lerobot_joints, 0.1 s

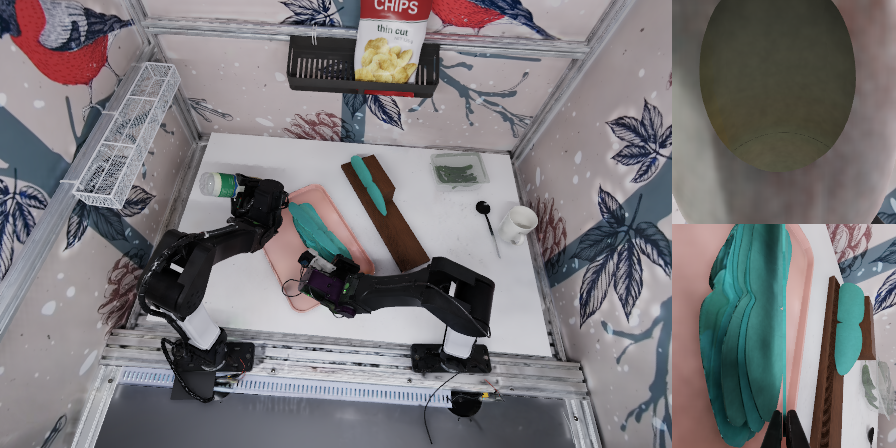R joints 70 102 52 -13 55 -5, 250 -17 76, 84 -2 -53, 46 -47 75, 2. L joints -24 97 49 21 -61 102, 425 272 170, 75 62 -22, -52 35 -78, 62. Camera -151 11 969, 50 -2 -87, 0 -100 2
{"right_j1.pos": 69.7, "right_j2.pos": 102.1, "right_j3.pos": 52.0, "right_j4.pos": -12.7, "right_j5.pos": 54.6, "right_j6.pos": -5.2, "right_grip.pos": 2, "left_j1.pos": -24.0, "left_j2.pos": 97.2, "left_j3.pos": 49.2, "left_j4.pos": 20.9, "left_j5.pos": -60.9, "left_j6.pos": 102.1, "left_grip.pos": 64}

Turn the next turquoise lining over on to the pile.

{"right_j1.pos": 70.0, "right_j2.pos": 105.7, "right_j3.pos": 50.7, "right_j4.pos": -12.6, "right_j5.pos": 59.7, "right_j6.pos": -3.0, "right_grip.pos": 1, "left_j1.pos": -23.7, "left_j2.pos": 96.9, "left_j3.pos": 47.4, "left_j4.pos": 21.8, "left_j5.pos": -62.2, "left_j6.pos": 101.6, "left_grip.pos": 22}
